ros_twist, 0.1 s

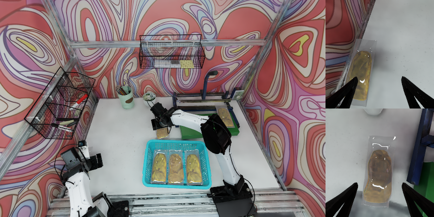R 426 -12 76, 49 7 -87, 14 -99 1, 92. L 231 394 95, 60 11 -79, 15 -99 -2, 92. Camera -142 52 880, 65 -8 -75, -13 -99 -1

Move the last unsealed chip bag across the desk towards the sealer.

right_twist: {linear: {x: 0.000, y: 0.000, z: 0.000}, angular: {x: 0.00, y: 0.00, z: 0.00}}
right_gripper: {position: 0.092}
left_twist: {linear: {x: -0.013, y: 0.068, z: -0.004}, angular: {x: 0.02, y: -0.05, z: 0.03}}
left_gripper: {position: 0.092}
